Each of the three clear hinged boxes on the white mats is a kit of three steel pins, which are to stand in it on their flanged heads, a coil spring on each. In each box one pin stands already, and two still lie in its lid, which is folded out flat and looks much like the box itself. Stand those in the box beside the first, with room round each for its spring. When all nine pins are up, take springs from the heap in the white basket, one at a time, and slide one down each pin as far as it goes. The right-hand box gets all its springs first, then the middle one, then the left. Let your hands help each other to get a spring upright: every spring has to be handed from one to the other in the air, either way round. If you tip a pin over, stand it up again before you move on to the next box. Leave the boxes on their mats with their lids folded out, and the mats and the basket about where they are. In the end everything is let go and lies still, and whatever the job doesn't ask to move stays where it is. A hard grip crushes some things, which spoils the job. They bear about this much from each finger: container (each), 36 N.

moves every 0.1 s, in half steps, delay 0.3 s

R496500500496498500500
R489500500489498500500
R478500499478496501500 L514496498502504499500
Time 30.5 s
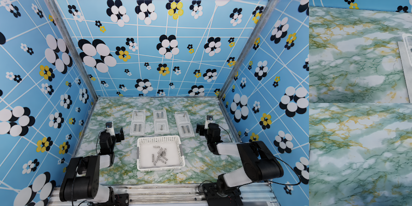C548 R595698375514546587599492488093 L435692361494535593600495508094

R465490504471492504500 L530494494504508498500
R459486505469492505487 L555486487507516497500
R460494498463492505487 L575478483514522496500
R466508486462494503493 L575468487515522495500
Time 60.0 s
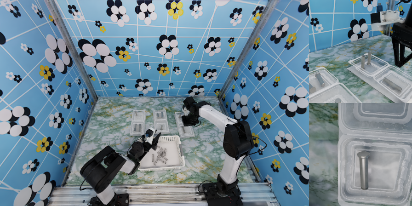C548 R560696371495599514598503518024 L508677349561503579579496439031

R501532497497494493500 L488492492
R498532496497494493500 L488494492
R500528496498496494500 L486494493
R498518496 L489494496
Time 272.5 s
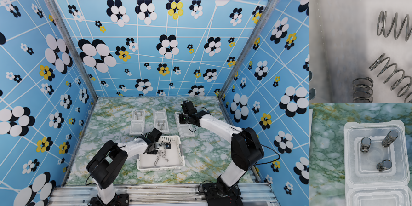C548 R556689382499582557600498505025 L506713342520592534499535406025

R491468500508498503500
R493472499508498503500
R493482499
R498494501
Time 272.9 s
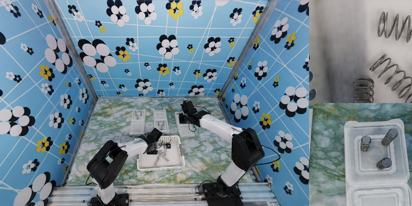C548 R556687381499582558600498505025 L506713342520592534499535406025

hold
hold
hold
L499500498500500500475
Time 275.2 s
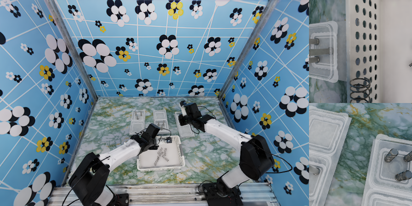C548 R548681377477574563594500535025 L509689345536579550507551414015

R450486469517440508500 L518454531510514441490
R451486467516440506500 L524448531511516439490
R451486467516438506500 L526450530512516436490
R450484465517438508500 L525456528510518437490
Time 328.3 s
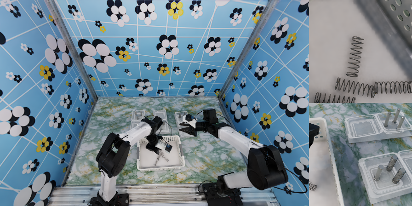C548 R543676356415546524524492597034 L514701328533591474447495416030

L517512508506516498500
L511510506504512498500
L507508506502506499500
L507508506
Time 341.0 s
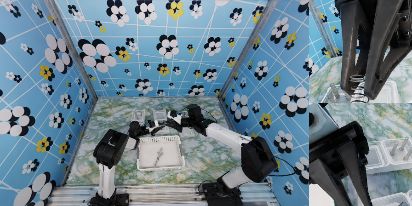C548 R520669359413543523521491597015 L519674360596495527528529408027

R502506495 L476502491
R498510496500500496490 L454504485497500503500
R497514497502502490490 L440500476497500503500
R493522499509504476490 L427490473492496512500
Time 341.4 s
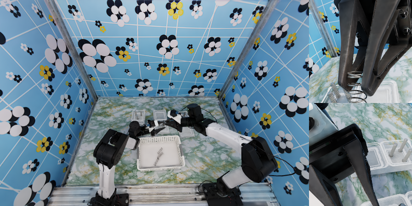C548 R520669359413543523521491597015 L518674361596495528528529408034

R491528504514506466490 L422488471485494520500
R489532509520510456490 L419492470475490528500
R491540515522512451490 L419504470466488532500
R496550515523514447490 L422528466457488536500
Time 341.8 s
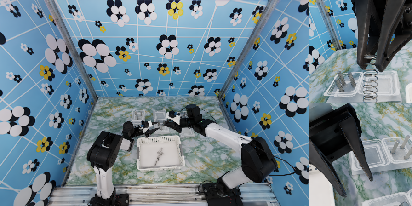C548 R519670358415547523521489597015 L507673359595499532531527409034

R501552517524514444490 L426544465450488535500
R503550518526516443490 L431546467451488532500
R503546518526516443490 L436536469456490530500
R505544517527516442490 L445530469462490527500
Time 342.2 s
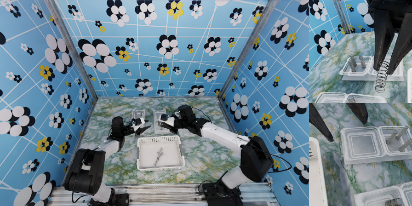C548 R514674358427561531520475595015 L493666357590514541537525410034

R506544519527516442490 L452526469466492523500
R514532518520512456490 L470522471474496516500
R516530521518512457490 L479518476481498511500
R516528521519512459490 L488512481486500508500
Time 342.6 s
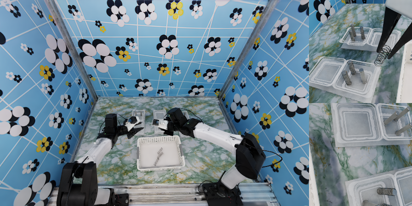C548 R511680358445572542516460590015 L483668355584533544541516410034

R511522519515510465490 L491504489492500506500
R514522513512506473490 L492498492495500504500
R521520519510506478490 L495494493
R522518521509506481490 L495492493497500503500
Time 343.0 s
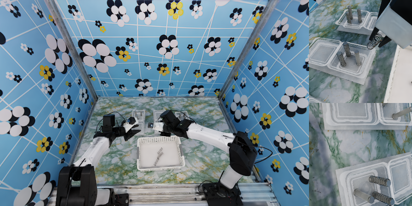C548 R511684360461577550512450586015 L480671352580542542542509410034

R517518519508504483490 L496490495
R515516520505502487490 L496490495
R515512520505500491490 L496492495
R514508518503500492490 L496494495
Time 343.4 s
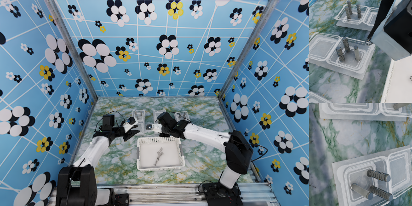C548 R512686361469578554509446584015 L479671352579545541542508410034

R511506515504500494490 L498492496
R510506513504502494490 L499490498
R508504514 L501490497
R508506514 L501490497
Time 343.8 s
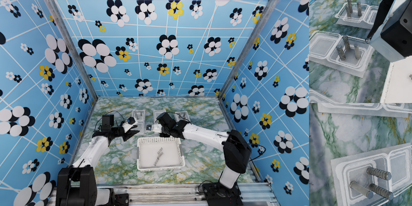C548 R513688362471579554507445583015 L478671352579546541543508410034

R507504512 L501492497
R507502510 L501494497
R504498509 L501496497
R502496506
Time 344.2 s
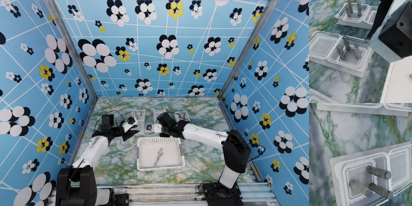C548 R513688362472579555507445583015 L478671352579546541542508410034

hold
hold
hold
hold
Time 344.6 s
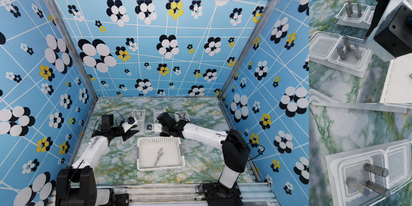C548 R514688363474579556506444582015 L478670351579546541542509410034

R497506503501498502490
R495512509
R492522517502498504490
R492530517502496504490
R491528515502496506490
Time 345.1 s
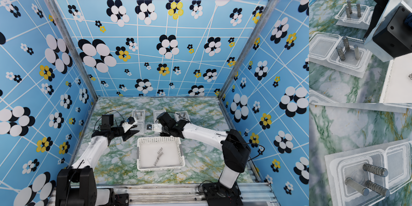C548 R514688364474578556506443582015 L478670351579546541542508410034

R493526509502496506490
R493528505
R496532500
R496534500
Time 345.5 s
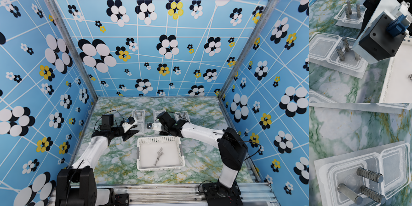C548 R513690368472576559508441580015 L478670351579545541542508410034

R499532498498496501490
R501528497
R502526495
R501522493
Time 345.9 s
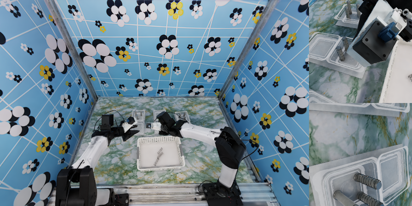C548 R512692370471575560508440580015 L478670351579545541542508410034

R502522490496496500490
R503522488493498499490
R503524488493498499490
R504520489495498498490
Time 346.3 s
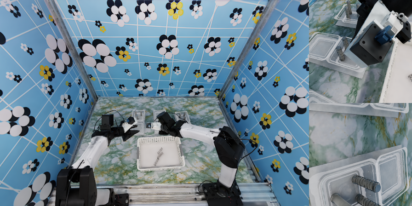C548 R512693371471574560508439579015 L478670351579545541542508410034

R503514492
R500506496
hold
hold
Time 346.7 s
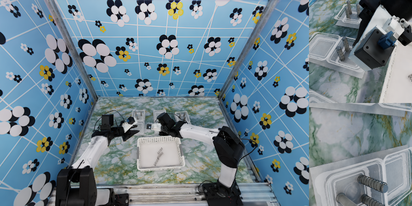C548 R512695370471576558507441580015 L478670351579545541542508410034

R503498503
R507498506501502502490
R508498509
R511498510500504500490
R508496509498510505490
R506496508496514511490
R504496509493522518490
